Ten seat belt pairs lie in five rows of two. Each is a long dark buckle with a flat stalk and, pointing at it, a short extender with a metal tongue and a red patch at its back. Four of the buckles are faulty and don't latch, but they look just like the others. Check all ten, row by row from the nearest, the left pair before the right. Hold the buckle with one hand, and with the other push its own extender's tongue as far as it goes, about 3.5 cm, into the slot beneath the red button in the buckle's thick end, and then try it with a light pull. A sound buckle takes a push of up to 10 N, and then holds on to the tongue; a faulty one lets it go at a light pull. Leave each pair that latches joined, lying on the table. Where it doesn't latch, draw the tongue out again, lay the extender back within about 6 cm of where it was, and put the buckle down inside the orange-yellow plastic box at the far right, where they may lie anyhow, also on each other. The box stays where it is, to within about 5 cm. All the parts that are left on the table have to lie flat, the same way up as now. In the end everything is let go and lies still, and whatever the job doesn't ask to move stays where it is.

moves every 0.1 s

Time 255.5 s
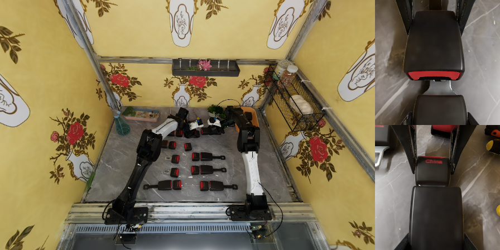C551 R537717411421561493488496599048 L516719406566574510513502401050

R490506497 L521489504503502494490
R490506497 L521489504503502494490
R490506497 L522488504503503493490
R490506496 L521487503503503493490
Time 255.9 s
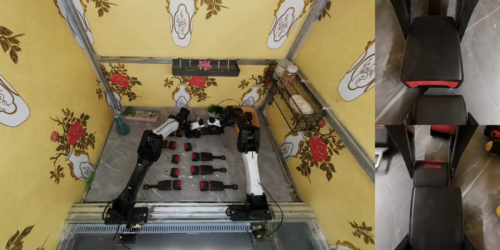C551 R537717411421561493488496599048 L518719406566574510513502401050

R491506496 L519487504503503493490
R491506496 L517487503503503493490
R491505497 L517486504504503492490
R492504498 L517486505504503492490
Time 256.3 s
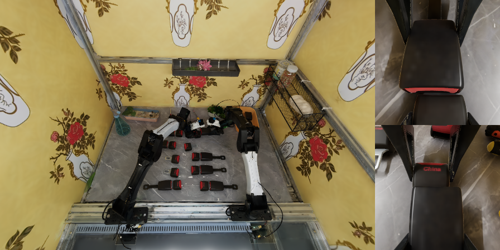C551 R536717410421560493488496599048 L518720406566575509513501401050

R495504498 L517486505504503492490
R496504498 L517486504504503492490
R496504497 L517486504504503492490
R496504497 L516486503504503493490
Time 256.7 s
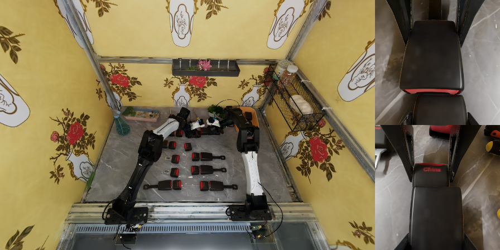C551 R536717411421561494489496599048 L518720406566575510513501401050

R496504497 L516487503504503493490
R496504496 L515487502504503493490
R495504496 L514487502504503493490
R495504496 L514487502504503493490
R495504496 L515487502504503494490
R495504496 L514487502504503494490
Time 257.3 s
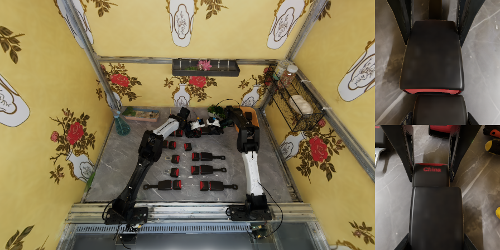C551 R536717411421561494489496599048 L518720406566574510513501401050

R495504496 L514487502504503493490
R495504495 L514487501504503494490
R495504495 L514487501504503494490
R495504495 L514487501504503494490
R495504495 L514487501504503494490
R499505496 L510488501504502494490
R504505497 L505489500503502495490
R509506498498499498490 L500491500503502496490
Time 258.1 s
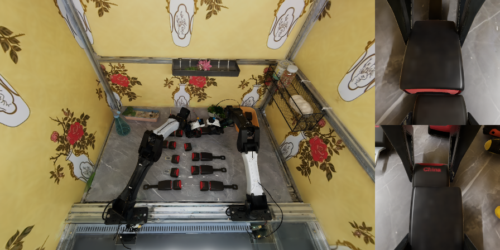C551 R537717411422562494489495599048 L519720407567573510513501401050

R514507499498499498490 L494493498502501497490
R517509500498500498490 L486494497501501500490
R520511501 L478496496
R522512501498501499490 L472498495499499505490
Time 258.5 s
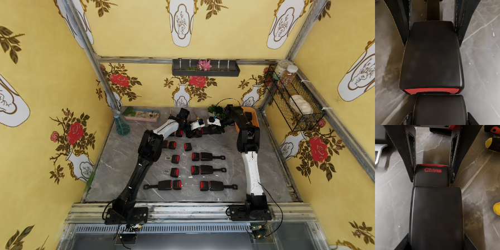C551 R538716411424564494488496599048 L520720407571569509511502401050

R524512501 L468499495499498507490
R525513502 L466500495498497508490
R524512501499502498490 L468497495497498509490
R525512501500503498490 L468495497497498510490
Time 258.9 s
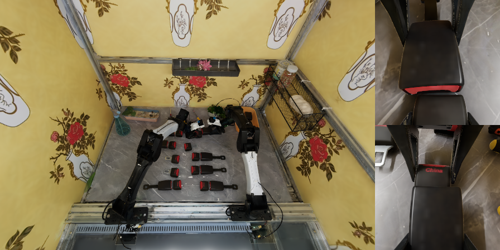C551 R538716410424564491486497599048 L520719405573568509509503400050

R525514501500504498490 L470495498497499510490
R526515501500504497490 L472495500497500509490
R527513505501504496490 L473497503498499508490
R528513508503503494490 L475501506500498507490
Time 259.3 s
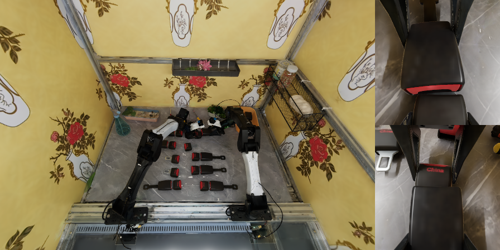C551 R537716408421561490487499599048 L519719404571570505507501400050

R528514509503503494490 L475503506500498507490
R528515509502503494490 L475504506500498507490
R528515508502503494490 L475504506500498506490
R528515508502503494490 L476504506500497506490
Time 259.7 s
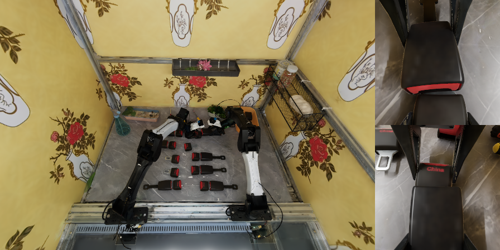C551 R538716408421561491487498599048 L519718404571570506506502400050

R527514508502503494490 L475504505499497507490
R522513506501503495490 L474505505499497507490
R512510503500502497490 L475505504498496507490
R499507499 L477506503497496507490
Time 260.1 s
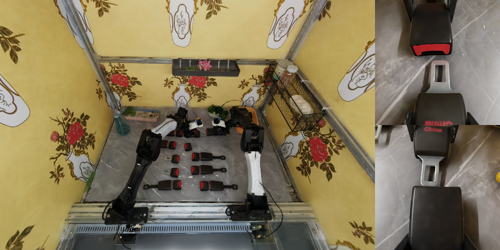C551 R548720411426567496491496600048 L516718406571570507507503400050

R490501496498498503490 L484506498497497506490
R488497496499498503490 L493505493497498506490
R488497496499498503490 L499504492498499505490
R489497496499499503490 L500502492498500504490
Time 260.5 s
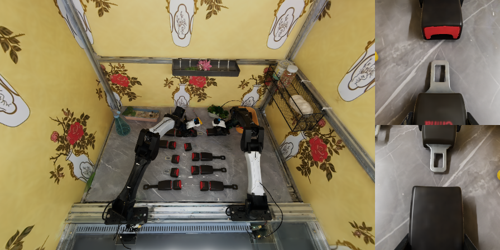C551 R547720411426567495490496599048 L512719407568573508510503400050

R490497497499499503490 L501503493
R495497498 L502503494
R499497499 L501503497
R500497499 L500502499
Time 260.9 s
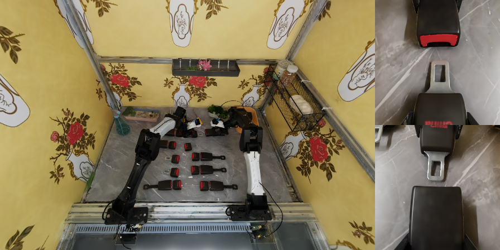C551 R545720410425566494489496599048 L512719406567574507509502400050

R501497500 L500502499
R501497500 L500502500
R501497500 L499502500
R501497500 L500502500
R500497500 L500502499
R501497500 L500502500
R500497500 L500502500
R500497500 L500502500
R500497500
R499498499 L500500500
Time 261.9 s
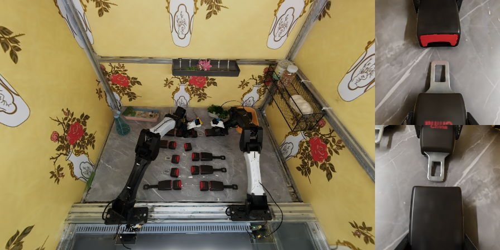C551 R545720410425566494489497599048 L512719406567574507509502400050

R497498499 L500498500
R495499499500501500490 L500497500
R494500499 L500497500
R492500499500502499490 L500497500
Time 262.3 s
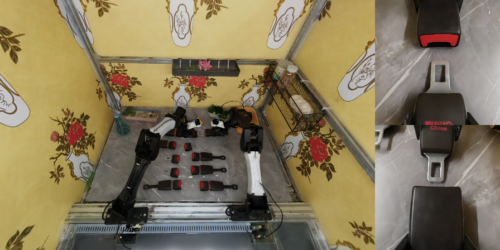C551 R545720410424565495491497600048 L512719406566574507509502400050

R490500499 L500497500
R488500498 L500497500
R487500498500501498490 L500497500
R483500498 L500497501
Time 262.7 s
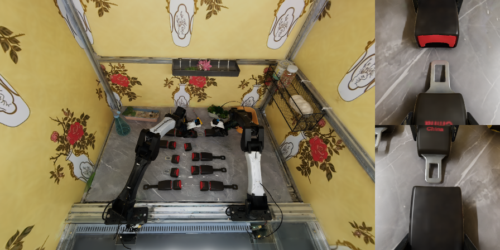C551 R544720410423564497493497600048 L512719405566575507509501400050

R480500498 L500497502
R478499498501499499490 L501497502
R477497498501498500490 L502497502
R479496498502498501490 L507495502502501496490
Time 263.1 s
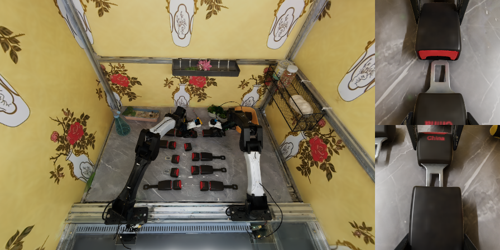C551 R539720408422563496493499600048 L512719405566575506509500400050

R481495499502498501490 L512494502503502495490
R484494500503498501490 L514492502504502494490
R483494500503498501490 L518492502504502493490
R482494500503497500490 L520492502504502493490
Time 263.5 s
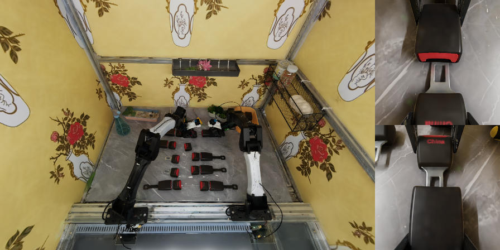C551 R539720408422562496494499600048 L511719405565575506509500400050

R481493500503497500490 L523492502504502492490
R481493500503497500490 L524492502504502492490
R480493500503497500490 L527493502504503492490
R480493499503497501490 L529493503504503492490
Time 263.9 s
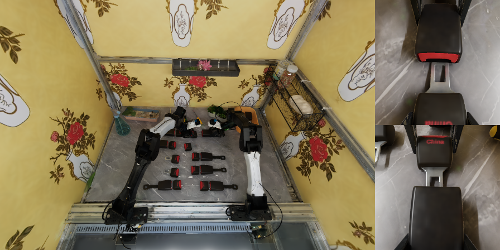C551 R539720408422562496495500600048 L511719405565575506510500400050

R479493499503496501490 L530493503504503492490
R480493499503496501490 L531493502505504491490
R481493498503496500490 L531493501505504491490
R486494500503497499490 L528496501504504491490
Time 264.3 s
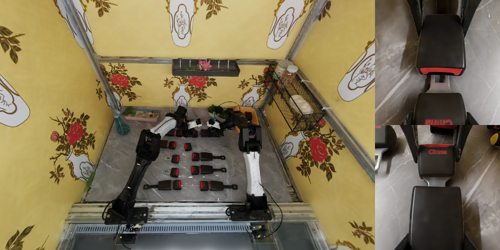C551 R536720408420560495494500600048 L513718406565576507510501401050

R488495500503497499490 L526496501504504491490
R489496500503497498490 L526496500504504491490
R490496501503498498490 L525496500504505491490
R492497501503498498490 L525497500503505491490
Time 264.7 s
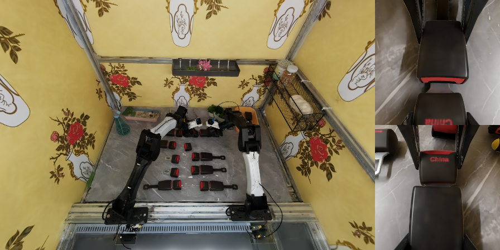C551 R534719408420560494492499600048 L514717406565575508511501401050

R495498501503499498490 L523497500503505492490
R499500502 L521497500503504493490
R500501502 L518497499503504494490
L516497499503503494490
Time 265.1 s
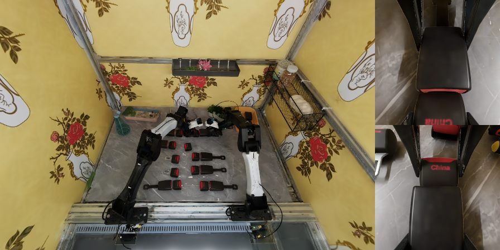C551 R534718408422562495492497600048 L515718406567574508510502401050

L516496498503503495490
R498501500 L515496498502503495490
R497501499 L514496497502503495490
R497501499 L513496497502503495490
R497501499 L513496496502503496490
R497501498 L513496496502503496490
R497501498 L513496496501503496490
R497501498 L513496496501503496490
R497501498 L513496496501503496490
R497501498 L513496496501503496490
R497501498 L513496496501503496490
R497501498 L513496496501503496490
R501502499 L509497496501503496490
R506502500500499500490 L505498496501503497490
R511503500500500499490 L499499496501502498490
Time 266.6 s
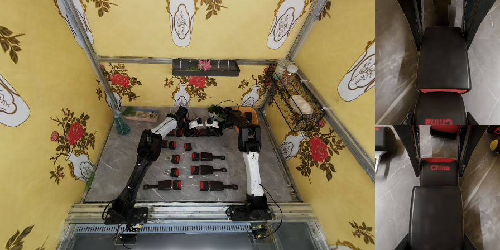C551 R534718409422563496492497600048 L516718407568573509510502401050

R517504501500500498490 L493500496
R521505501 L486501496499501500490
R523505502500500498490 L478501496498500503490
R524502504 L471502496498498506490
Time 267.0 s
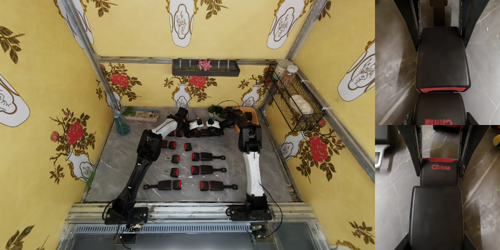C551 R537718408424565495490497599048 L518719406572569507507503400050

R525500506 L465503498498497508490
R526500507499501500490 L465499499497496509490
R528502506 L467495502497495509490
R528508504497501500490 L471495503497494510490
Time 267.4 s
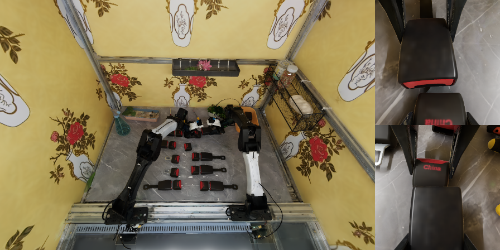C551 R538715410425566495488494599048 L518719405573568505505503400050

R527512501496502500490 L474496504498494510490
R524514499496502501490 L476496505498494510490
R521512499497502501490 L476497506499494509490
R520510501498502501490 L472503507498493510490
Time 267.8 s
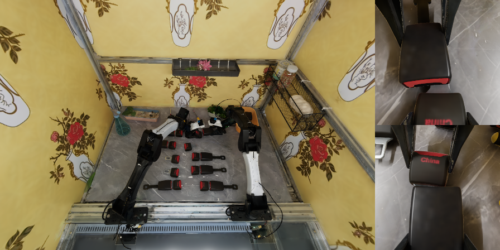C551 R540717410425566493487495599048 L520717404573568504504502400050

R519511502498503501490 L471507509498493509490
R519511502498503501490 L471509509498493509490
R519511502498503501490 L471508509498493509490
R519511502498503501490 L470508509498493509490
R519511502497503501490 L470508509498493509490
R519511502497503501490 L471509509498493509490
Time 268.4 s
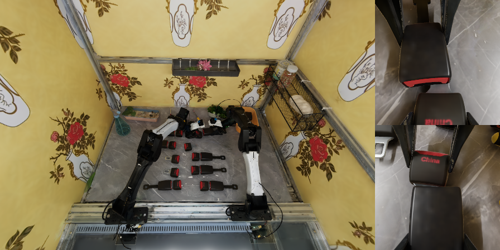C551 R541717410425565493487495599048 L520717403573569504503502400050

R517510502498503500490 L470508509498493509490
R513508501 L473508507498494509490
R506505500 L476506507499494508490
R498502498 L480505506499495506490
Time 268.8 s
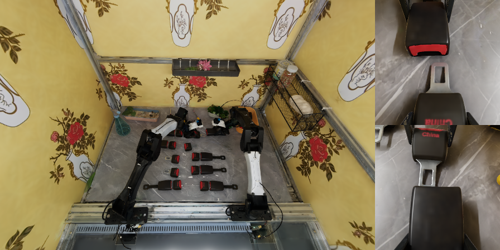C551 R547719411425566495490497599048 L516718405570571505506501400050

R495501498 L487503503500497506490
R495500498 L491503500499498505490
R495498500 L494504498499499504490
R497498500 L496504498499499503490
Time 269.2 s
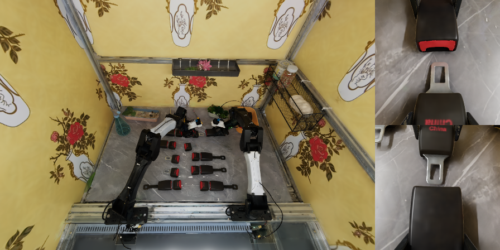C551 R545720410425566494489497599048 L514718406568573507508502400050

R499498501 L497504498
R500498501 L498505498
R500498501 L499505498
R501498501 L499505498
R501498501 L499505498
R500498501 L499505498
R500498501 L499504498
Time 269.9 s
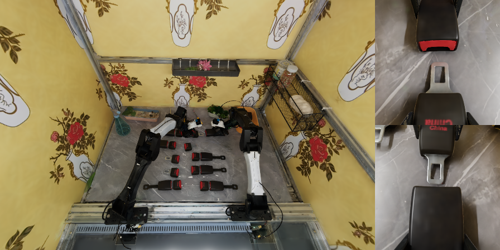C551 R545720410425566494489497599048 L514718406567573507509502400050

R500498501 L499504498
R501498501 L499504498
R501498501 L499504498
R499498500 L499502498
R497499499 L499500498
R496500499500501501490
R495500498 L500499499
